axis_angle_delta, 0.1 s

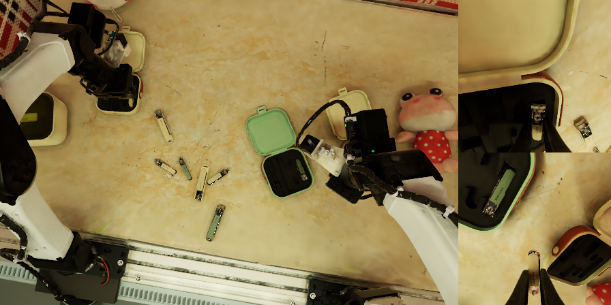R 269 -238 69, 10 -7 -99, 89 -44 12, 11. L 391 284 24, 0 -26 -97, 9 -96 26, 11. Camera 153 -4 750, 18 3 -98, 16 -99 0

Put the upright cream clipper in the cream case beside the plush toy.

right position: 4.7 -6.1 0.9; rotation: -0.14 -0.23 -0.96 21.5; gripper: 0.0
left position: 0.0 0.0 -0.4; rotation: 0.27 0.13 -0.96 0.5; gripper: 0.0
